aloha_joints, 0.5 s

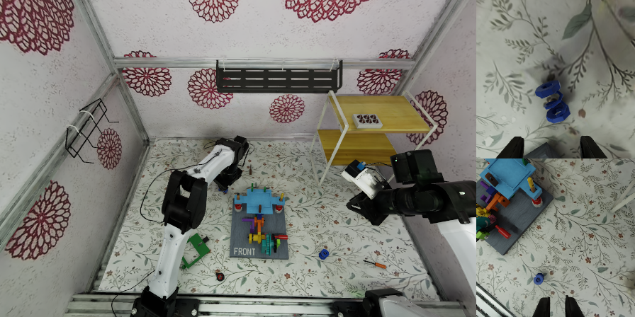R joints 6 65 81 -79 -17 -28, 227 -229 285, 41 32 -86, 62 -78 0, 15. L joints -24 135 116 -71 -9 -75, 433 140 65, 9 14 -99, 77 -64 -2, 44. Camera -74 76 833, 65 2 -76, 2 -100 -1
[-0.423, 2.349, 2.028, -1.238, -0.164, -1.307, 0.47, 0.105, 1.131, 1.406, -1.385, -0.300, -0.494, 0.17]

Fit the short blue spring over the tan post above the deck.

[-0.245, 2.425, 2.153, -1.336, 0.182, -1.377, 0.48, 0.105, 1.131, 1.406, -1.385, -0.300, -0.494, 0.16]
